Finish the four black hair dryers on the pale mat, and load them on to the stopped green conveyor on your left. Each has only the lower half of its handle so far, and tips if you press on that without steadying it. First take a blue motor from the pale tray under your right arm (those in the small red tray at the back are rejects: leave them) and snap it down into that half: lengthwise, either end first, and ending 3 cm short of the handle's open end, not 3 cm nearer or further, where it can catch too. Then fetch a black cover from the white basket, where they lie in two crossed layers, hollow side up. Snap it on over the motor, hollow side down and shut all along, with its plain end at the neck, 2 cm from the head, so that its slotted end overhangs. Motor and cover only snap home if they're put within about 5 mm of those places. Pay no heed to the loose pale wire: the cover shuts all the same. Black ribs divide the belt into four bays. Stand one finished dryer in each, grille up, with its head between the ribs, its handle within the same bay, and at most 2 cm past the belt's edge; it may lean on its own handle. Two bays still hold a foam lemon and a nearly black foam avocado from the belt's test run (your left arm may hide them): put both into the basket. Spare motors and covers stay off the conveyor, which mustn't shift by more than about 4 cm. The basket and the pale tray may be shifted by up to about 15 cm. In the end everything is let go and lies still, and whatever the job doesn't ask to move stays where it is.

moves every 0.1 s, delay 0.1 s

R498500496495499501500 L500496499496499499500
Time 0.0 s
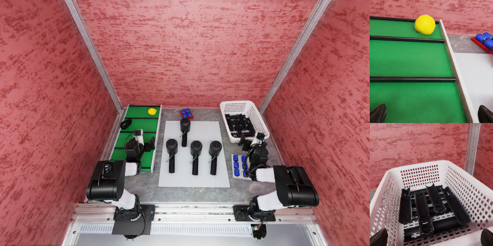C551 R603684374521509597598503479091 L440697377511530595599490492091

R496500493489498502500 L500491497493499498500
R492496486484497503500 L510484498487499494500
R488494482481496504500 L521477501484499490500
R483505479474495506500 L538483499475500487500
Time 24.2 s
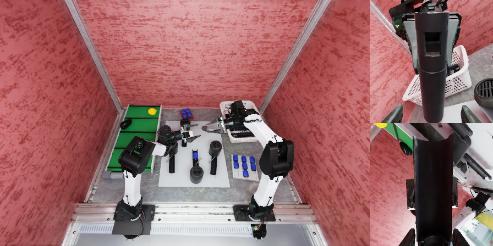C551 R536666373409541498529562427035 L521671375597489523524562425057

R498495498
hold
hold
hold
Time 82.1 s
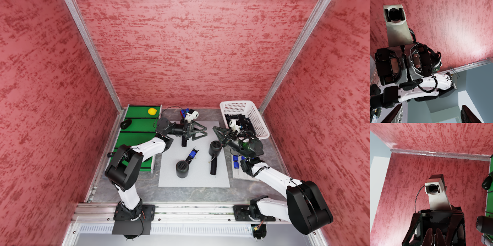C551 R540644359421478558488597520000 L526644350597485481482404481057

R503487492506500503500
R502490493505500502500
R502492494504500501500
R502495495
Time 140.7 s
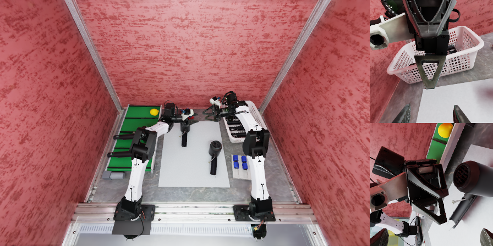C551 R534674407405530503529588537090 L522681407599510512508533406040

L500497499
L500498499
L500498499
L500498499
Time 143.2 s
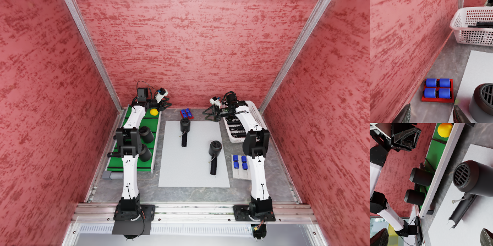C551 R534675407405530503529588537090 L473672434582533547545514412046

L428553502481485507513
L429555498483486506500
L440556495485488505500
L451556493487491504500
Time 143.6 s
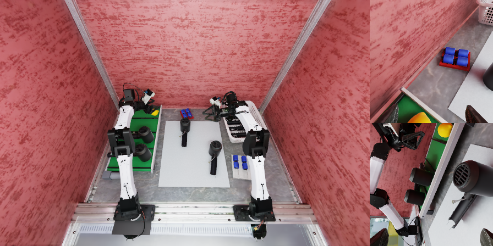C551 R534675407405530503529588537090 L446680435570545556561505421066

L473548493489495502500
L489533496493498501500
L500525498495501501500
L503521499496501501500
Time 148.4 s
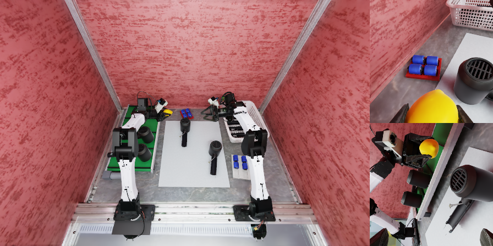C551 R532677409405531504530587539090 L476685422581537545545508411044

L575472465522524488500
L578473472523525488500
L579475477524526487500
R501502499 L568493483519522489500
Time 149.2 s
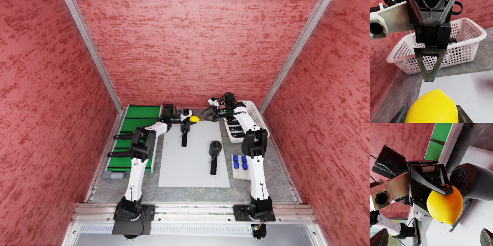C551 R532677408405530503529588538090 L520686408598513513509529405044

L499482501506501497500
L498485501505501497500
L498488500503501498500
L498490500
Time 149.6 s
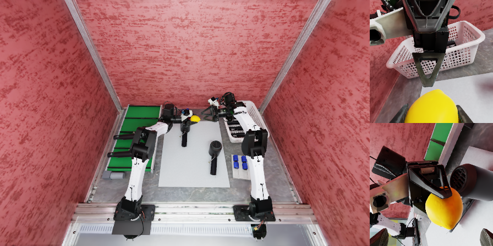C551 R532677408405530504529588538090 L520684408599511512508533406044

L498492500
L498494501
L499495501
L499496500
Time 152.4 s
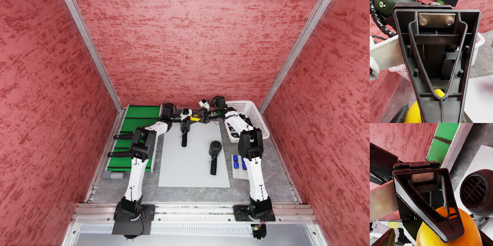C551 R518680407404529502527588539075 L519682408599510512508534406044

R497510506499503497500
R497509506499502498500
R497509504499502498461
R497508503499501499461
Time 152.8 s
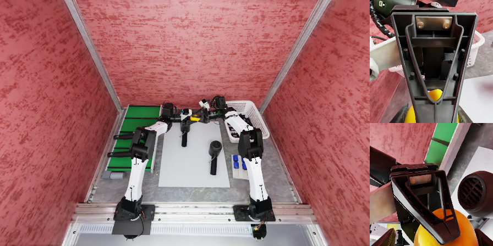C551 R518681408405530504529588539066 L519682408599510512508534406044

R497506501499500500479
R497504499499498501493 L501504500
R497504499499498501493 L501504499499500500532
R498504499499499501493 L500504499500500500532
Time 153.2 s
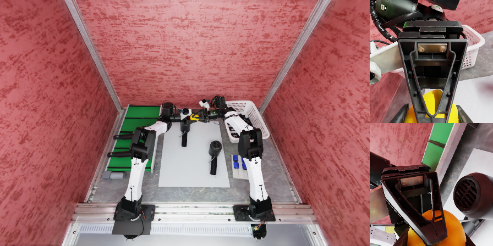C551 R518682409405531505531587538043 L519681409599510512508534406050

R499503497499498500490 L487501500498498501519
R501501496 L474499501497496501500
R515496496500499500504 L471496501486489504500
R527489497 L471489503478482506500
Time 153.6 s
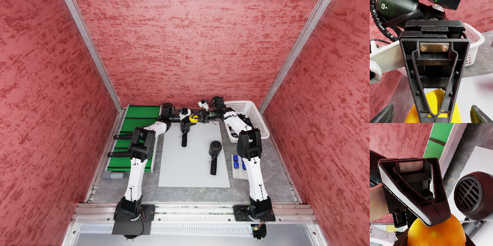C551 R516683408405531503530588538043 L514682409598512515511530405076

R547486502503503493490 L486482501469475508500
R564482508506507488490 L499481498464470509500
R580484508508511480504 L503489498461465509500
R587494503506513473500 L501500498459461510500
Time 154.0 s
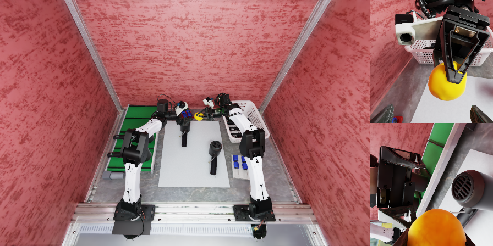C551 R531677411407536509537583542043 L511672409590526535535507406076

R589500494503512468490 L491515500458457511500
R589496488503511465490 L480523502459453513500
R590498482501510462504 L472526501464450514515
R592504477498511460500 L468527499467449516515
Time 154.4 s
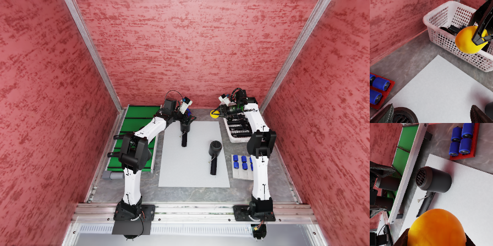C551 R557678412423560523564567538043 L509677407567553552569482430083

R594507474495512458490 L465526498474447517508
R595508473494513457490 L462524499479446519500
R594510482495517455504 L468535506485448520500
R592514490497521454500 L474548513488450521500
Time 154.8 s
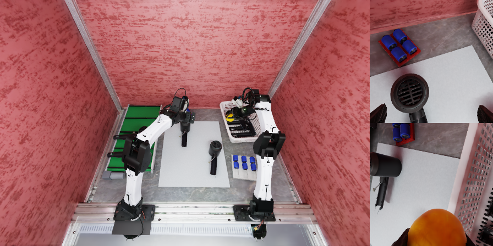C551 R579682409450582527586544527043 L504677406535570562593483468090

R564530490497519458490 L484563518491460519500
R539542491498517462490 L490569518493469517500
R518540494500512472504 L489551510496479512500
R506530501505508480500 L489528504498487508500
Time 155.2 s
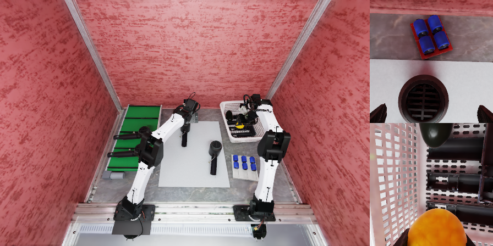C551 R594697403486596522599512512043 L504691411501578563600497503090

R508519506507506487500 L490509500500492505500
R514512505507506491490 L495501501501495503500
R516505505506505493490 L497502501501497502500
R513505501504504494504 L498504500500498502500
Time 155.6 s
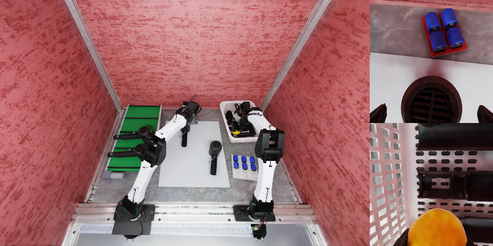C551 R593711403496597523600502510043 L502694412493578562599501510090

R512498499503503495500 L499507500
R512494498502503496500 L500507499
R511491497502503496490 L501507499
R511490496502503496490 L501506499
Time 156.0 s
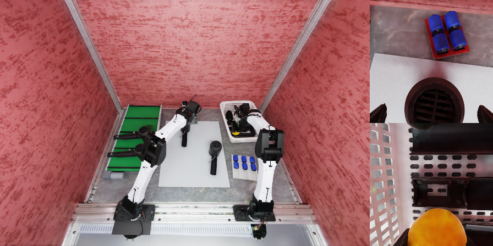C551 R593713404497597524600501509043 L502694412491577563599502512090

R511490496501503496504 L501505500
R511489495501503496500 L500503500
R510489494500503496526
R507491492499502497526
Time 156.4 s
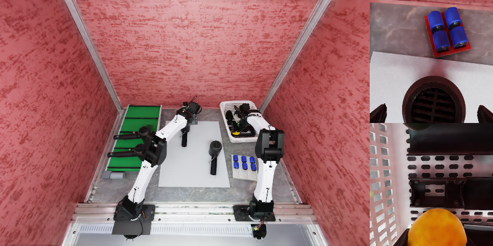C551 R594712404499597525600498508051 L502696411490578562599503511090

R504480492499501499516
R503470490
R503459487
R503449488499501500500
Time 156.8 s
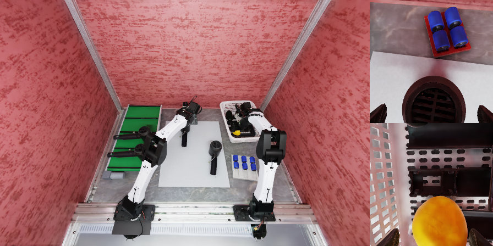C551 R594706402500597524600498508067 L502696411490578562599503511090

R505443477498503500500
R506443465495504500500
R506455443491506500500
R507465429488508501500
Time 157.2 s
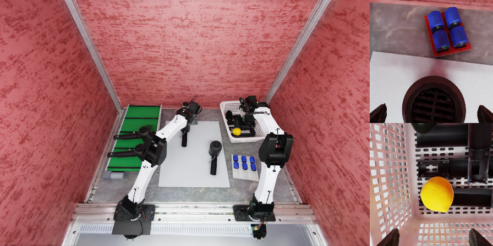C551 R595691397501597526600498506067 L502696411490578562599503511090

R506482419487508501500
R505495417486509501500
R504512423488508500500
R502522431490508500500
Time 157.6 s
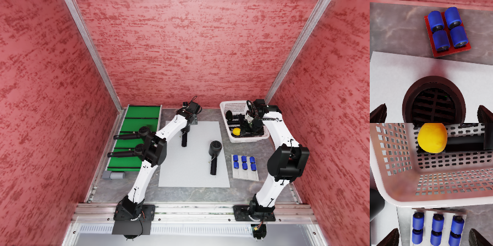C551 R596683373502599517600499499067 L502696411490578562599503511090

R502535435491507500477
R502542441493507500477
R501543449493505500487
R501540458493504500500
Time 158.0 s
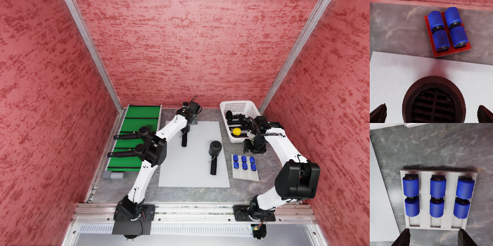C551 R596696346502600503600498493045 L502696411490578562599503511090

R501525479496503500500
R502513493
R502503502
R502502501
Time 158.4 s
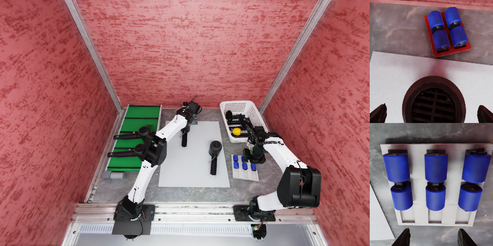C551 R595701341502600501600498491045 L502696411490578562599503511090

R502502499
R502502498
R502502497
R501502497
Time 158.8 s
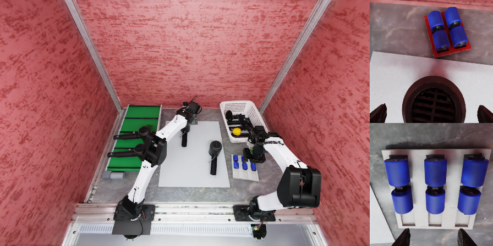C551 R596701342502600502600498490045 L502696411491578562599503511090

R500502497
R500502497
R500501498
R500501498
R500501498
hold
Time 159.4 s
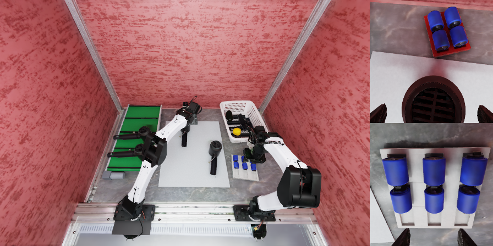C551 R596701341502600501599498490045 L502696411491578562599503511090

hold
hold
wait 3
R501509503501500500500 L502502506502500499500
R502519505 L504504511504499498500
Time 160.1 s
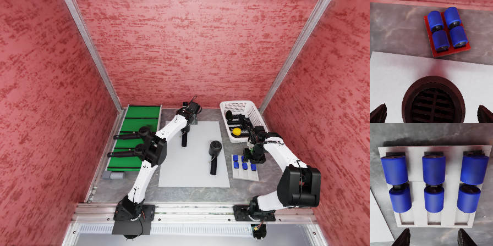C551 R596702341502600500599498490045 L502696412491578562599503511090

R502527504 L501521512502499499500
R501529504 L497537510500500500500
R501524505503500499500 L496548507497500502500
R500521507504500499500 L494551506495501503500
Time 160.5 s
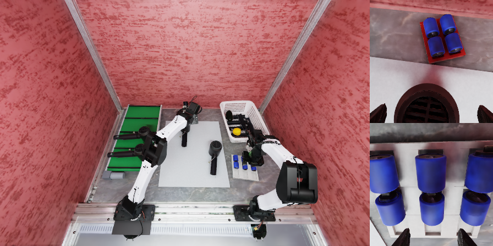C551 R597711340502600497599498489045 L503700413492576564599501511090

R500517506504500500500 L497535506497500502500
R500516505 L498521504
R499510505 L500511502
R499505505 L500510502
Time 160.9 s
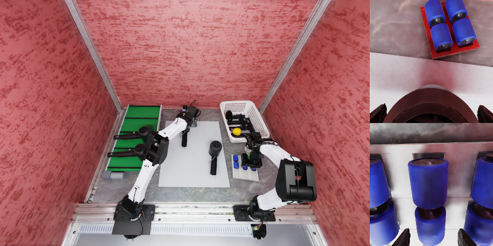C551 R597715340502600498599498489045 L502706414492578563599502511090

R499502505 L499510501
R499501504 L499510500
R499501503 L499510500
R499501502 L499510500
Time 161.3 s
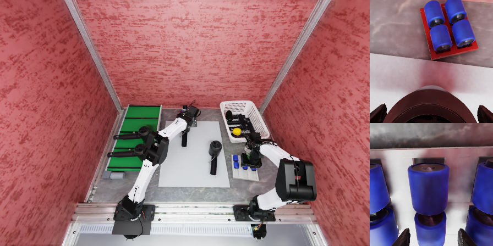C551 R597716341502600500599498489045 L502706415492577563599501511090

R499501501501500500460 L499509500499500501460
R499501501500500500460 L500506500499500501460
R500500499499500499473 L499502499499500501460
R500500497499500499472 L499503498499500501460
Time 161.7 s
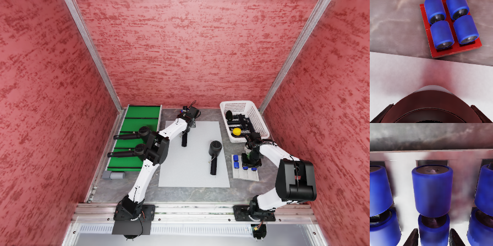C551 R597716341502600501599498489028 L502708415491578562599502511073

R501490498500500499472 L499493497498501501460
R501480500 L499483496
R501472500 L502475492496506503490
R501465502 L506467489495510504490
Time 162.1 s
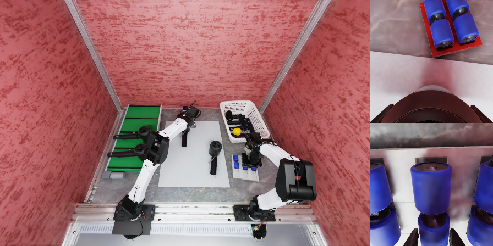C551 R597715340502600499599498489028 L502708414491579561599504510073

R501466504503500500490 L516462479492522507490
R500470502 L524461469489533510490
R500479500 L527471456486542513490
R500486500 L529478446483548514490
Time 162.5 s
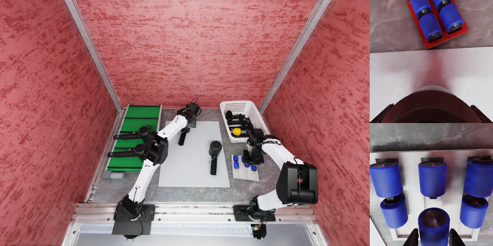C551 R597707342502600501599498489028 L504702410496584553599511490073

R500490500 L528481439483552513490
R500490501 L524476437483553511490
R500491502 L521470437486554507490
R500491502 L519466436487554504490
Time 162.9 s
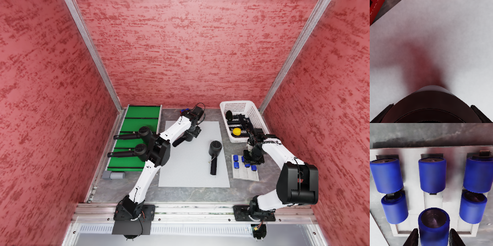C551 R597707341502600499599498489028 L513706394505595530576516437073

R500491502 L518466434487555501490
R500492502 L519466433488556498490
R500494502 L517470430487556496490
R500497502 L515472427487557494490
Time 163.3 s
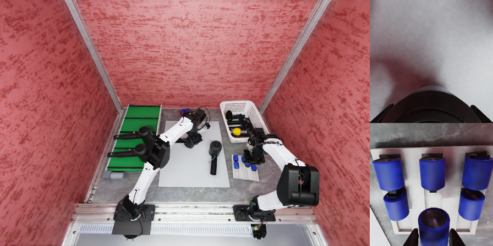C551 R597705341502600501599498489028 L517704380512599512540507409073

R500500501 L513472426487557491490
L512471425487556488490
L510470423487555484490
R500501500 L509469422486555481490
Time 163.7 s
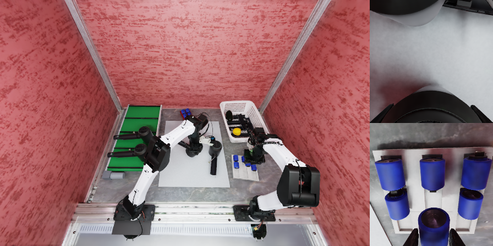C551 R597705341502600501599498489028 L522704363517598489488491401073

L507470421486554477490
R500502500 L507471421486553474490
L504475422486550471490
L504477423487548469490
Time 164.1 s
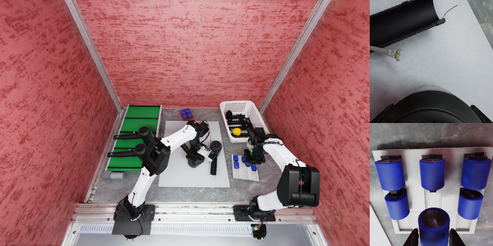C551 R597705341502600501599498489028 L524705341520591463434485427073

R500502500 L502482431488540470490
R500502500 L502485441489533472490
R500502499 L503487460491521479490
R500502499 L503491474493511486490
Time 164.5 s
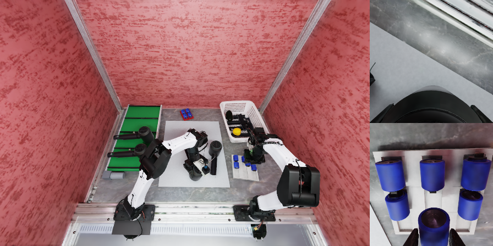C551 R597705342502600502599498489028 L524707324522581446410494456073

R500502498 L503492483495505491490
R500503498 L502494485496502495490
R500503497 L500498487496501497490
R500502498 L499501487496501499490
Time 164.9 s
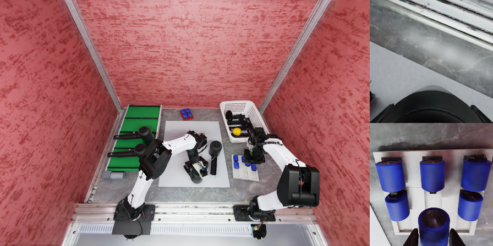C551 R597705342502600502599498489028 L524708323525579444409500459073

L499503487496501499490
L499505487495501500490
L499505487496501500490
L499505487496501501490
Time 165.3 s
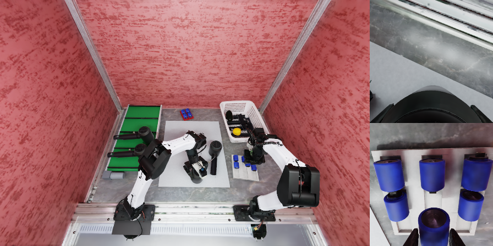C551 R597705341502600502599498489028 L524708323526578444409501459073

L499504487496501501490
L499504487496501501490
L499504487496501501490
L499504487496501501490
R500501499 L499503487496501501518
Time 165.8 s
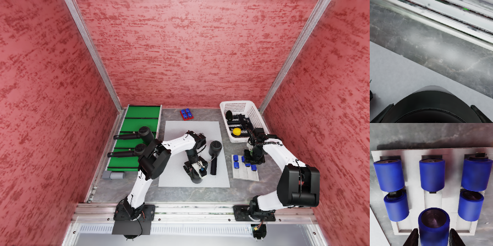C551 R597705341502600502599498489028 L524708323527578444409501459073

L498502486496501502518
L499502486496501502517
L498498488496501502500
L496496489495501502500
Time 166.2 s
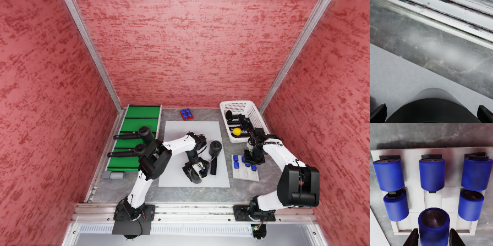C551 R597705341502600501599498489028 L525709322527578444409502460090

L496496489495500502500
L495496489495500503500
L495496489495500503500
L496496490496500502500
L497496492496500502500
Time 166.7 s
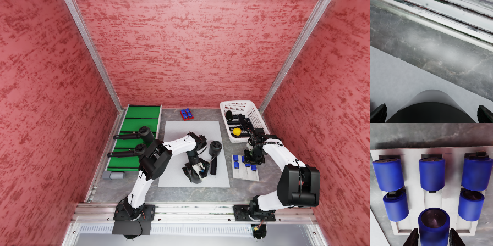C551 R597706341502600501599498489028 L524709321525578442408500460090

L499496495
L500496498
L502497499
L502497500
